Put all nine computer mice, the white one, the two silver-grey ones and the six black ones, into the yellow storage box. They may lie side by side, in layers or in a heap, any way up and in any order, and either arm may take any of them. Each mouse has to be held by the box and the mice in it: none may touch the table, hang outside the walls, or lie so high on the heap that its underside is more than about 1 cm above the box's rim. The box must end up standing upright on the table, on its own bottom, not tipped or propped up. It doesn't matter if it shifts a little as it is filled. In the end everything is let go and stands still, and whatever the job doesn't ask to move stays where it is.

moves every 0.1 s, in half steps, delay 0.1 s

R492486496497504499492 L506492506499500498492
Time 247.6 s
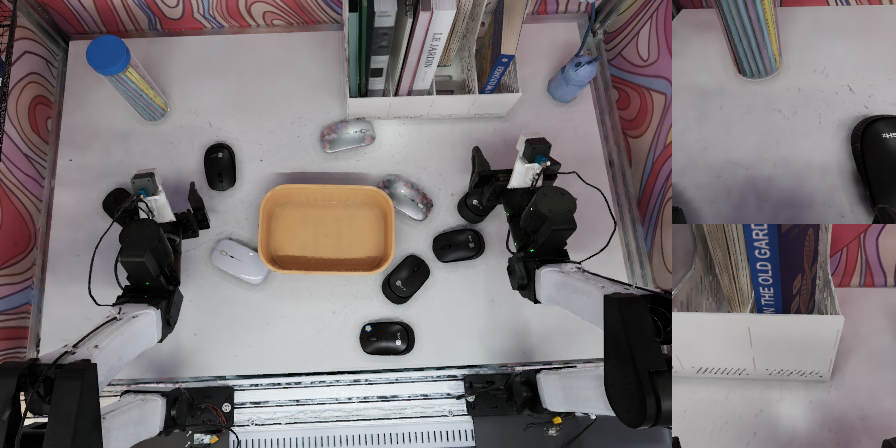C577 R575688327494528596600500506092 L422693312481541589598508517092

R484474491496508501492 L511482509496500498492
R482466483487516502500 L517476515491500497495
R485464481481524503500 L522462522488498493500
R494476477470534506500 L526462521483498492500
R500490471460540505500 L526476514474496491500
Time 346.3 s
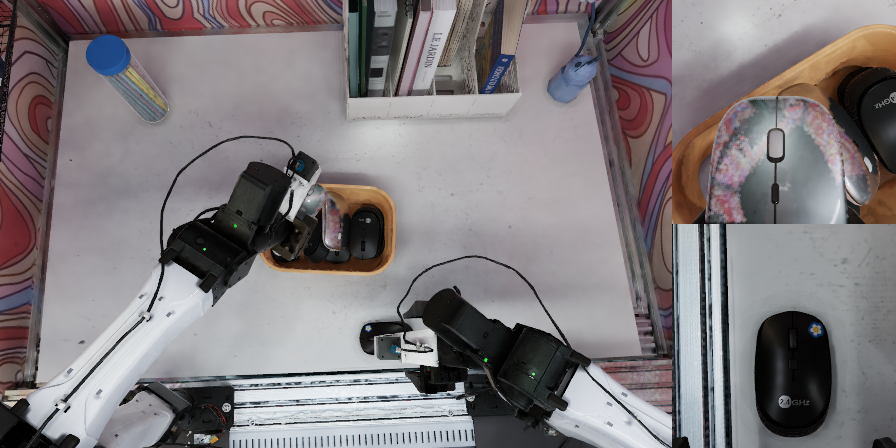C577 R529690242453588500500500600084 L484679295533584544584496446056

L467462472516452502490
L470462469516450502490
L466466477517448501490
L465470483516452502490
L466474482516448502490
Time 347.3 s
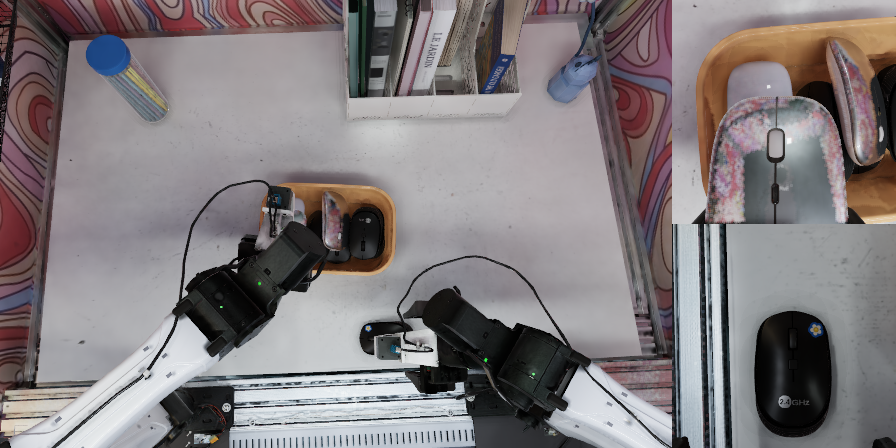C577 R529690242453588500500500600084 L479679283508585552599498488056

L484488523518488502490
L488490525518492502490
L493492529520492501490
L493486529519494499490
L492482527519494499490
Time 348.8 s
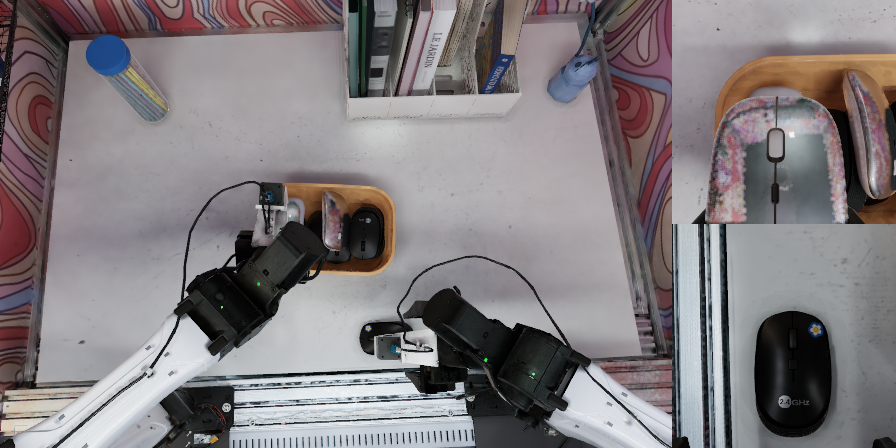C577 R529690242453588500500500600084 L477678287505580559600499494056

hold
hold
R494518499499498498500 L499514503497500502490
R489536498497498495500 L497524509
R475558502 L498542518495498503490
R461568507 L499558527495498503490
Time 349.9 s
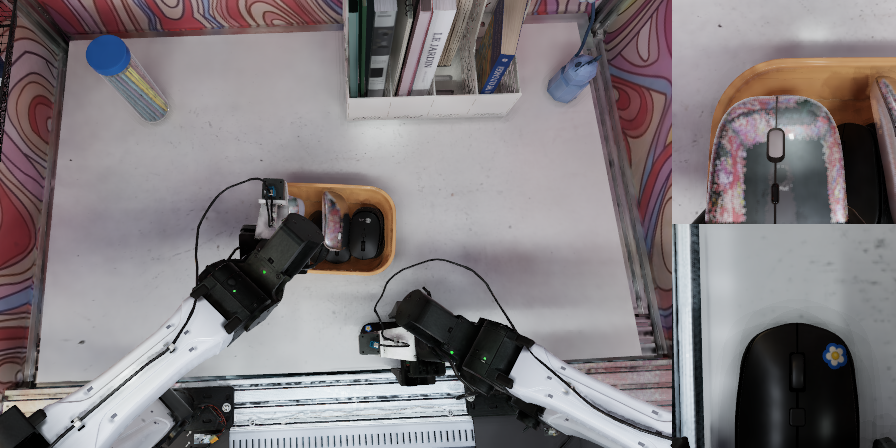C577 R524708242458591497499503600084 L476689292501581559600502496056

R468514514508502512500 L511540517499502496490
R472504512506502513500 L513528516501502494490
R484502508503502508500 L511520509499502496490
R487504506 L510516508
R492504503 L508514504
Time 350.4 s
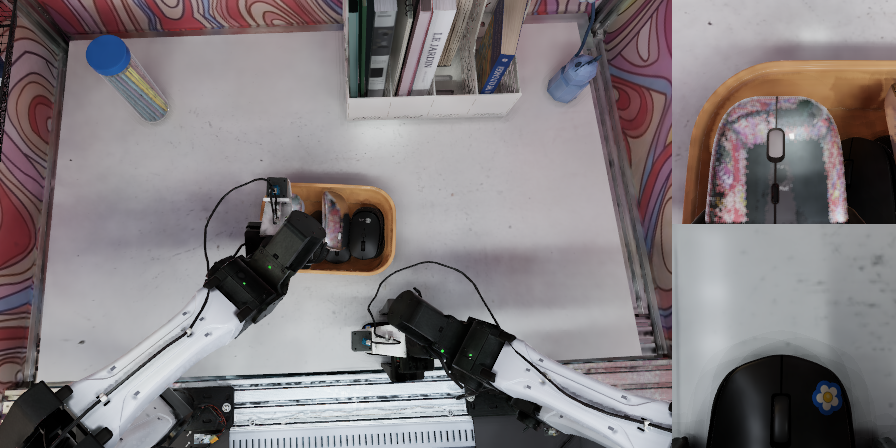C577 R520710244453589500499500600084 L477693294501580560600501497056

R494502502 L506514501
R497504499 L506516501
L504516502
R499504498500500500460 L504512499496502498514
R499504498500500500460 L504506499498502497508
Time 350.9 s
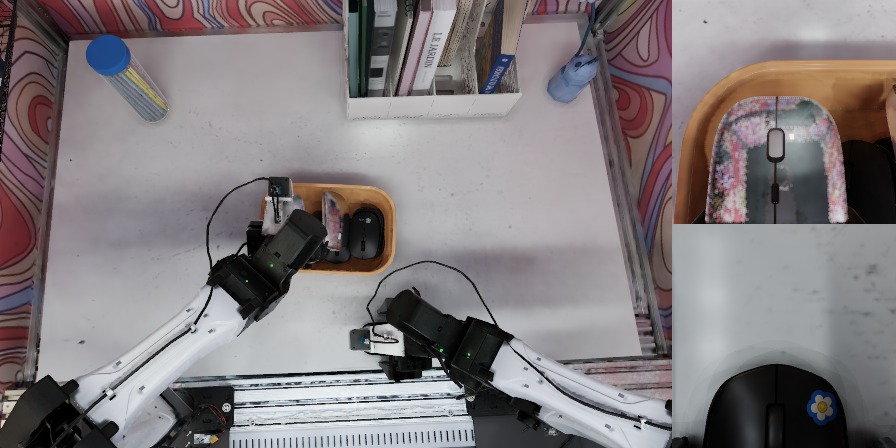C577 R519710245452588500499500600066 L477695294501581559600501496057

R502502499500500500460 L504500499499502498507
R502502499499500498460
R502502499499500498460
R502504499499500498460
hold
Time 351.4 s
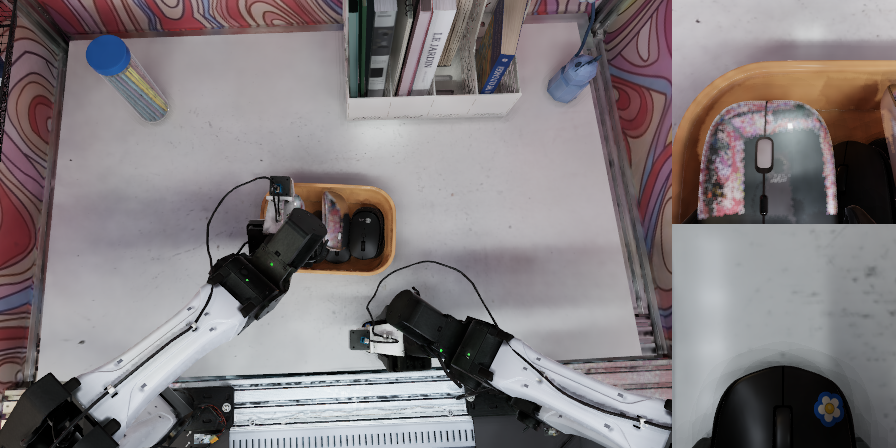C577 R519710245452588500500500600059 L478694295503581559600499495065

L498476494502498499500
R502502499 L499448491505498497500
R498480501501498502490 L498420479507496496500
R495458503503498505490 L502394474508496494500
R495432503 L497394473508496494500
R492408506504498507490 L486412468504494499500
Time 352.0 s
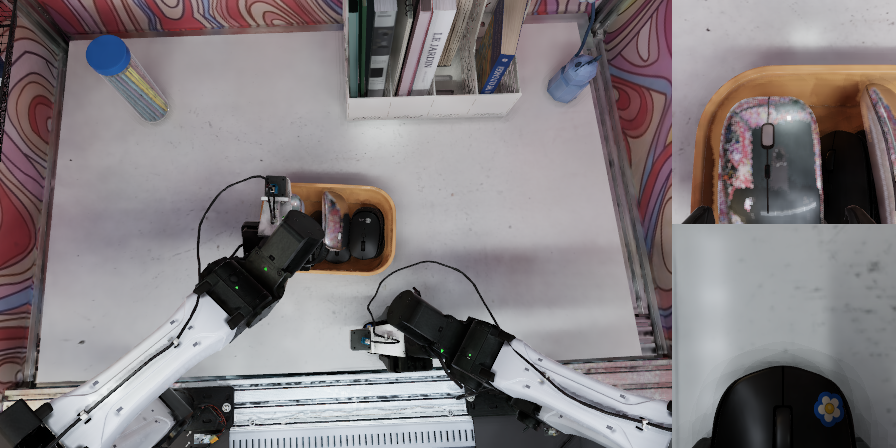C577 R520708244453588500500500600059 L479683292506579561600497494065

R488402515503506505490 L473440470501494504500
R496414519501514502490 L471454471497494507500
R503434527498526497490 L470462477498496504500
R504444531497536495490 L473462482499498503500
R499448542496544498490 L472464487
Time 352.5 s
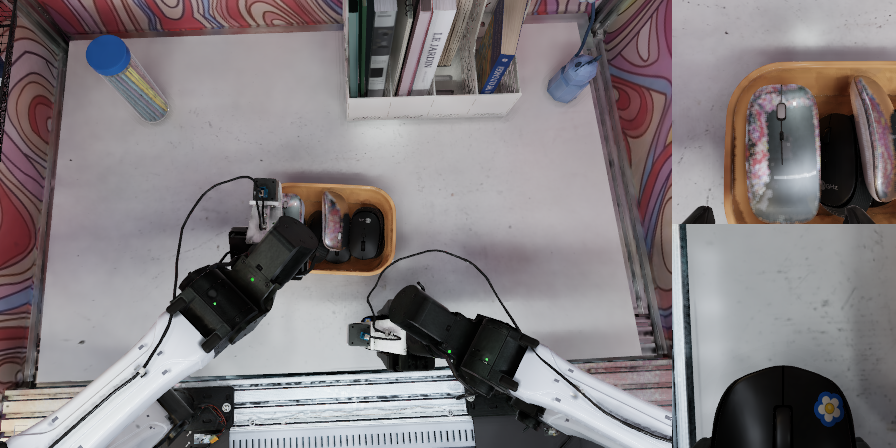C577 R518695247452588504508499600059 L475676287504581558600499495065

R493448550497548499490 L472466490
R490450557498552501490 L469470494
R488450561501556502490 L471472493502498499500
R487448564502558503490 L471480493
R488448565502560503490 L468486492
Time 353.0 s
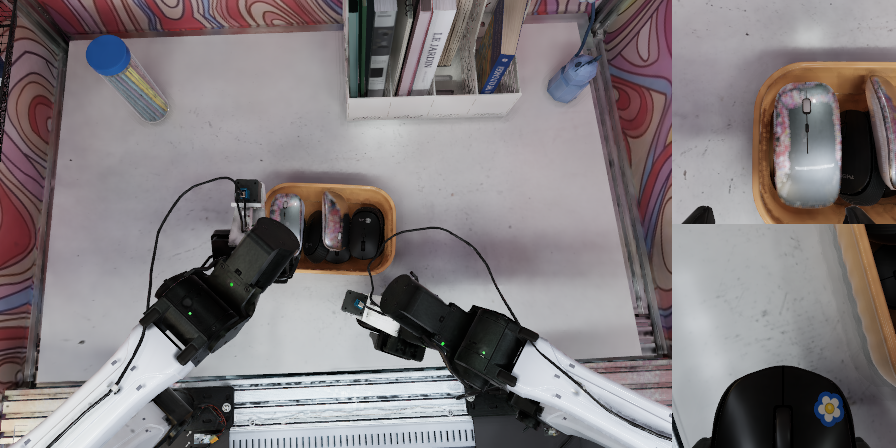C577 R517689256458589517537500593059 L470673286503581559600499497065

R488448565503560505490 L467490493
R491448566503562505490 L466494492
R491450566503562505490 L466500489
R494450567503562505490 L467502491
R496450565503562505490 L468504492
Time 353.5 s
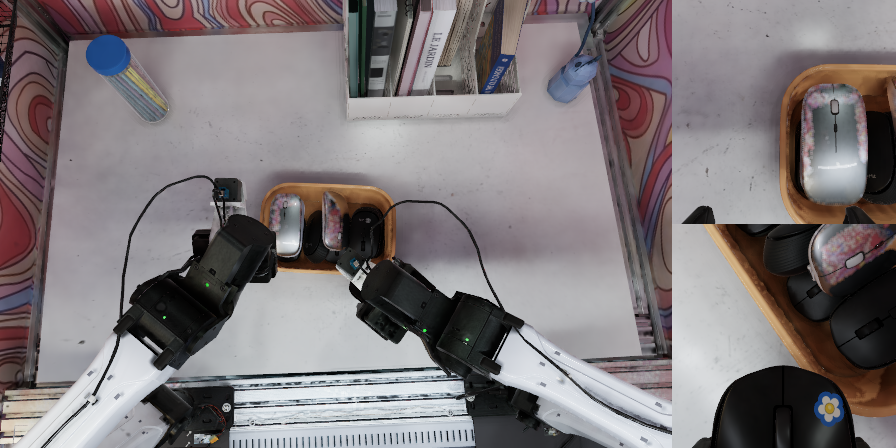C577 R513684266466589530566500575059 L463672286502581559600499498065

R497450564503562505490 L469504494
R498452562505564504490 L471504496
R499454560505564504490 L473502499
R503458555504564502490 L474500501
R504458553504562502490 L477500501
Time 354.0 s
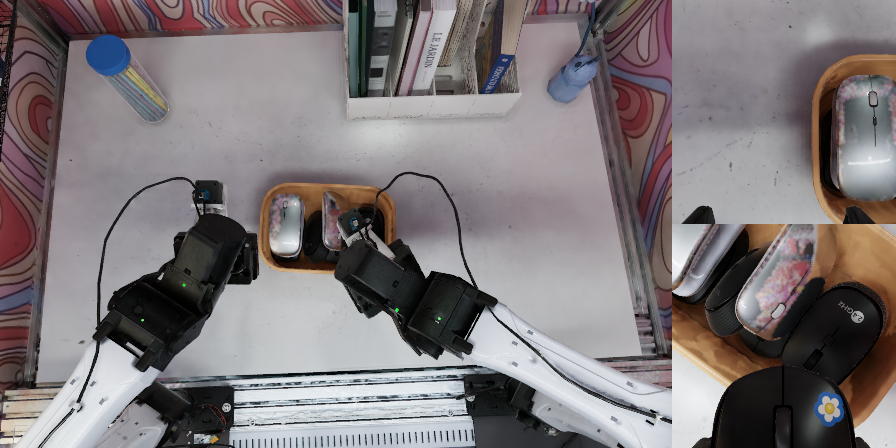C577 R511679275478589539588500548059 L456674285501582557600500498065

R507460550506562501490 L478500503504504499500
R511462548506562501490 L481500503504504499500
R514468543504560499490 L481500503504504499500
R517470539504558499490 L481500503506504498500
R522476536506550498490 L482498502506504498500
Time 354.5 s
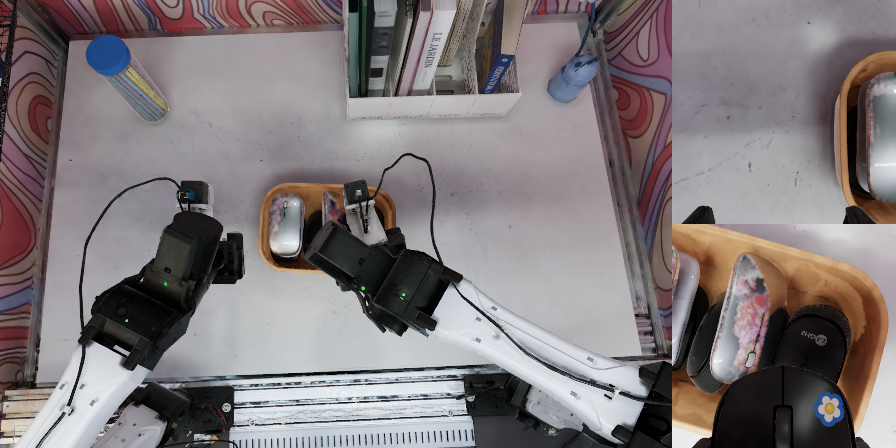C577 R509677282492590544599500516059 L451676286500582557600501498065

R525482534506546498490 L485498503506504498500
R526488528506532498490 L491496504505504497500
R521490524506522498490 L493496504505504497500
R517490522506514498490 L495496503505504497500
R513490520508510497490 L499494503505504497500
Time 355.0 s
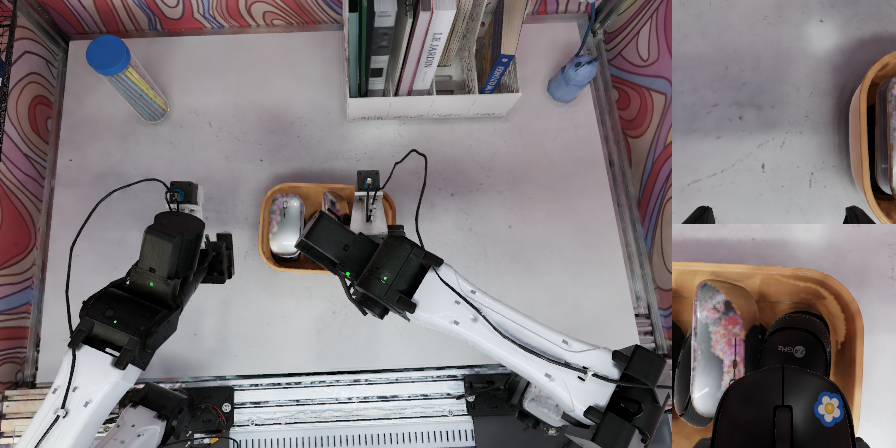C577 R511678285500590544600500499059 L448677286501582557600501497065

R512494521508506497490 L499494503506504498500
R508496523509504499490 L499494503506504498500
R508494523509504499490 L499494503506502498500
R509494521508504497490 L499494503
R509490518508504497490 L502492503505502497500
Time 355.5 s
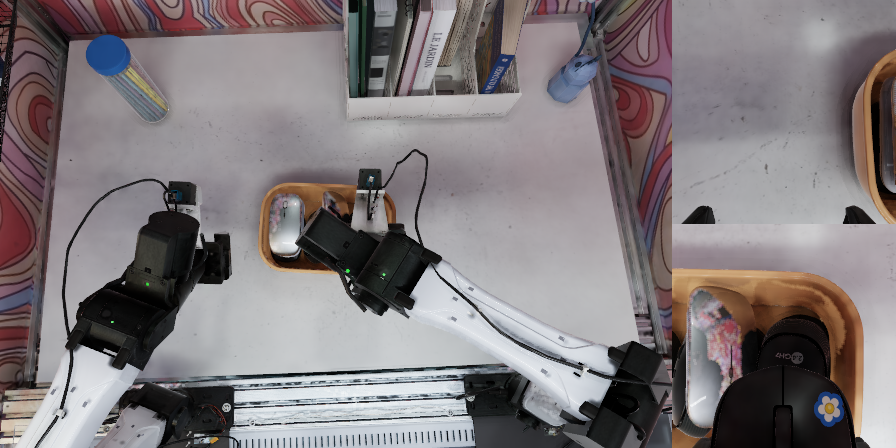C577 R511679286500590544600501498059 L447677286502582557600501496065

R509490518508504497490 L501492502
R511488517508504497490 L501492502
R510488515508502497490 L503492501
R509488513506502498490 L503494501
R506490508 L501496502
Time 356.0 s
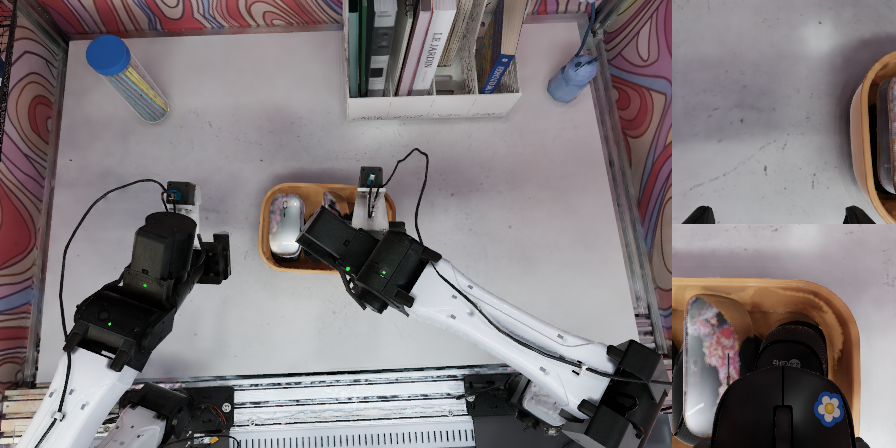C577 R512679288502589546600500496059 L447676286503581558600500495065

R502492506
R499492503
R498492501
R498494501
R497494499
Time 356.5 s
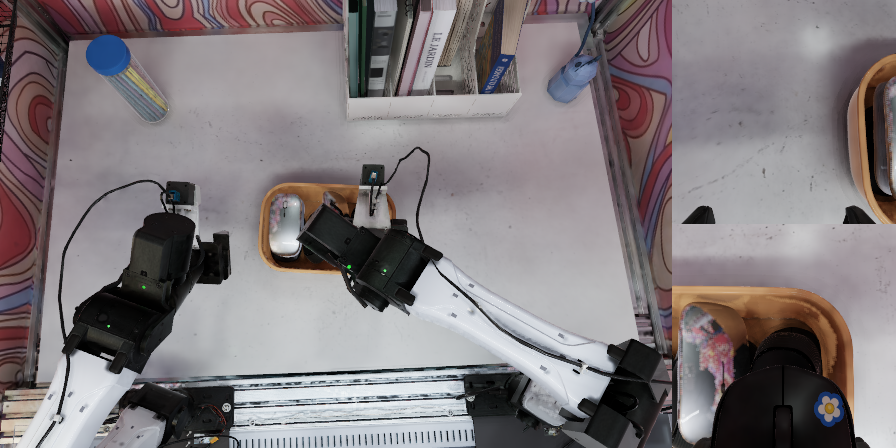C577 R512679288503588547600499496059 L447676286503581559600500495065

R497494499
R497494499
R497494499
R497494499
R497494499
R497494499
R497494499
R498494501
R498494501
R499496498
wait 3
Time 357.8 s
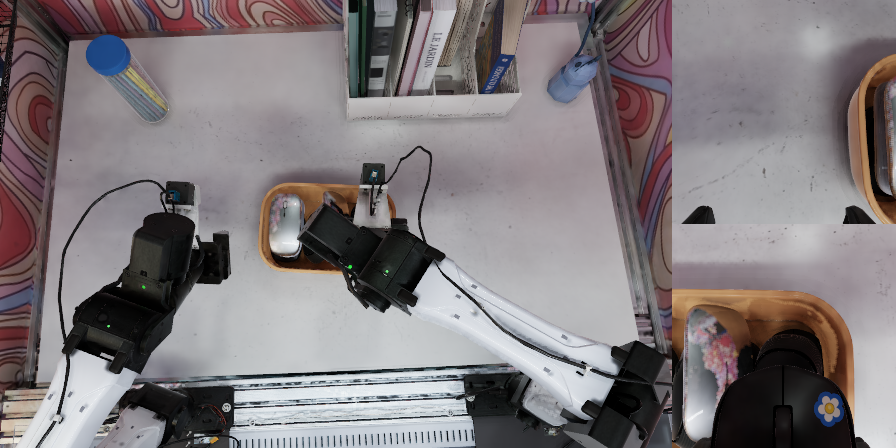C577 R512678288502588548600500496059 L447676286503581559600500495065

hold
R503516505499500498490
R506530513498502497490
R508550523
R511572531495500496490
R509588528494498494490
R502594525494498494490
R494580516495496496490
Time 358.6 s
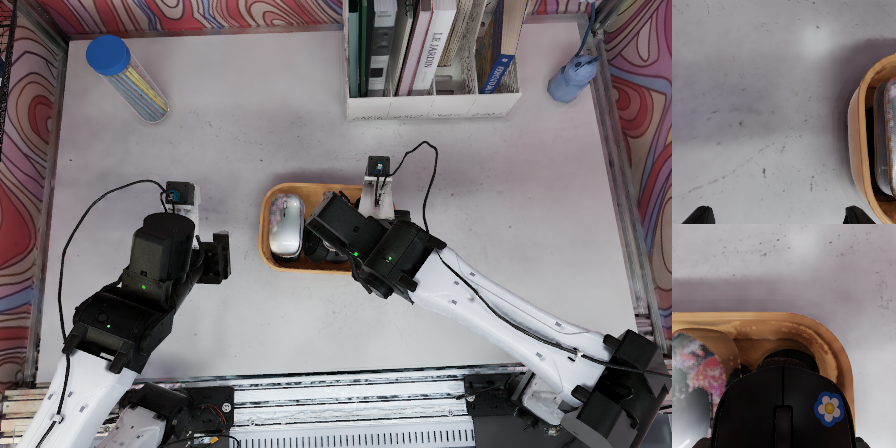C577 R514685294502587549600500494059 L447676286503581559600500495065

R491568511496496498490
R492550506
R497544502494498499490
R501540497493498497490
R504540495492498496490
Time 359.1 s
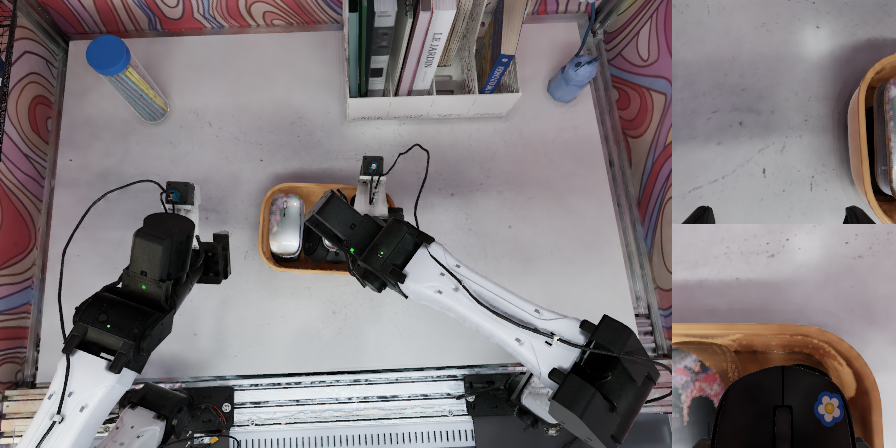C577 R512688296500586550600502495059 L447676286503581559600500495065

R507540493491498494490
R507540493491498494490
R507536493491498494514
R504522495495500496509
R501506497497500499508
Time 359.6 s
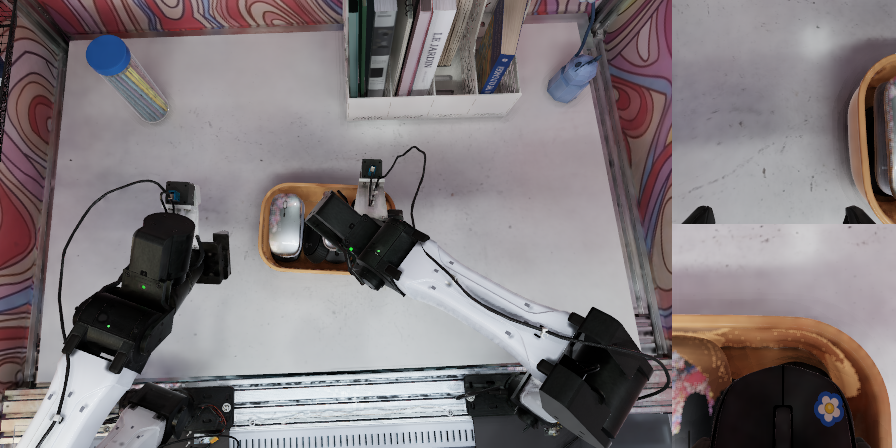C577 R513693296502588547600500496069 L447676286503581559600500495065

hold
hold
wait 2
R499474496503502501500
R499448491507502503500
R499418484507502503500
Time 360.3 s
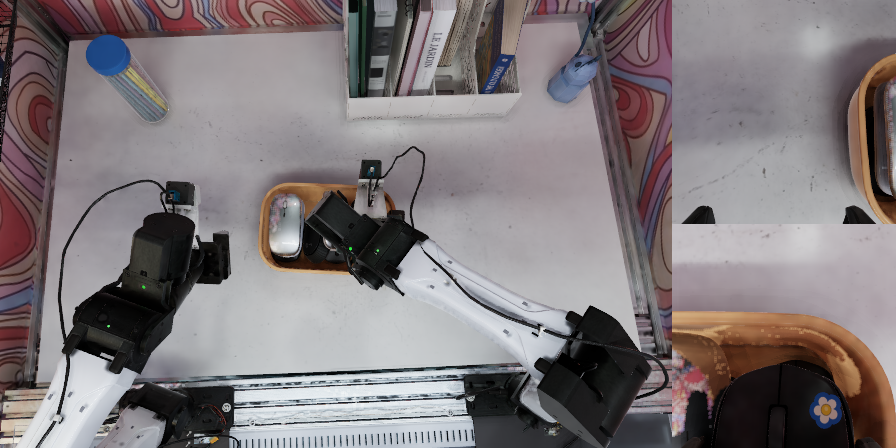C577 R513693295503589546600499496068 L447676286503581559600500495065

R501390483509504506500
R526378471508502504500
R559388456506502501500
R584412446
R590434445498502494500
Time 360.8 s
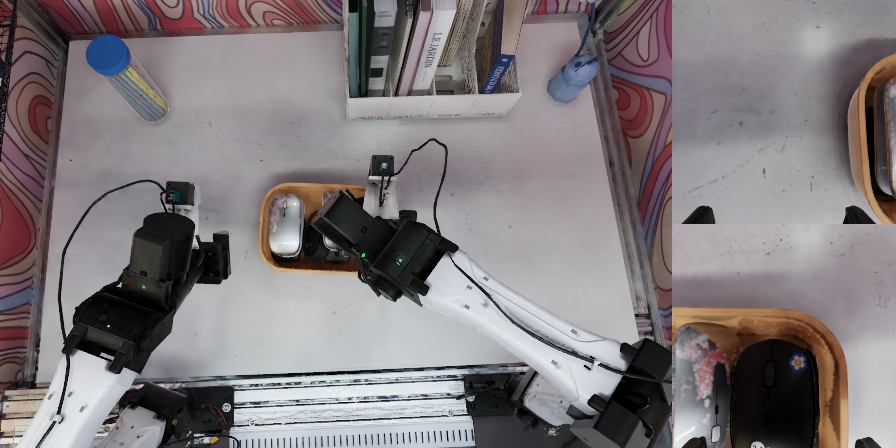C577 R517675290498587549600504496068 L447676286503581559600500495065

R588458451497502492500
R577472461496500491500
R557484474497500492500
R548484478498498494500
R542486480
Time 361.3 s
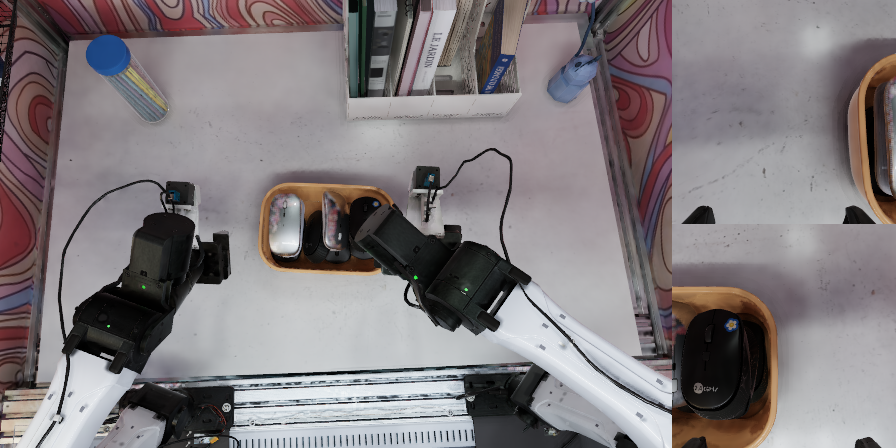C577 R529669284501588547600502495068 L447676286503581559600500495065

R537486480
R533482481
R528484484
R528486484
R524488486
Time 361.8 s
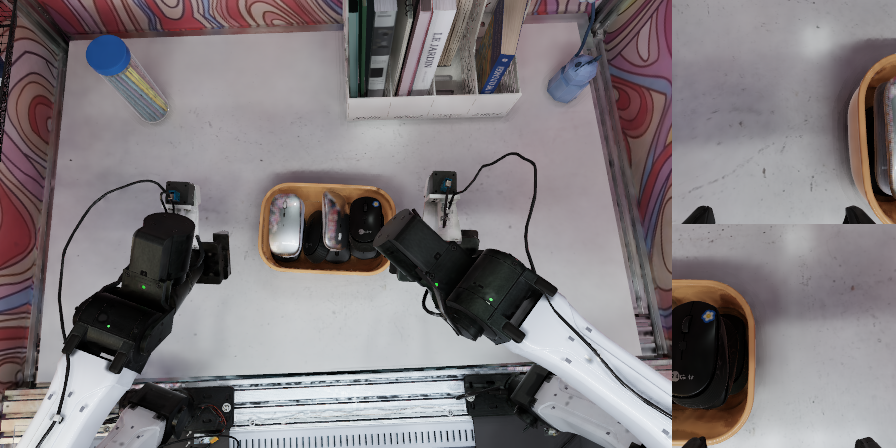C577 R534668282501588547600501496068 L447676286503581559600500495065

R523488484
R523490484
R525490483499498498500
R520490487
R515492490
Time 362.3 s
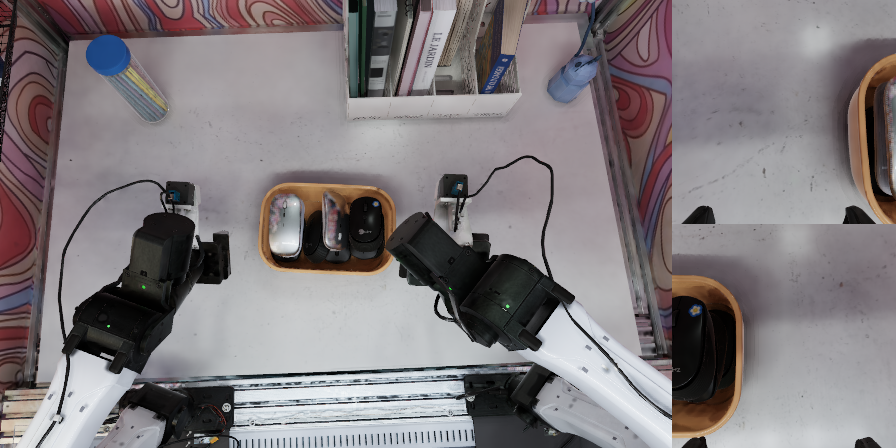C577 R537666280502588547600500496068 L447676286503581559600500495065

R512494492
R509494492
R509494492
R507494493
R506494494
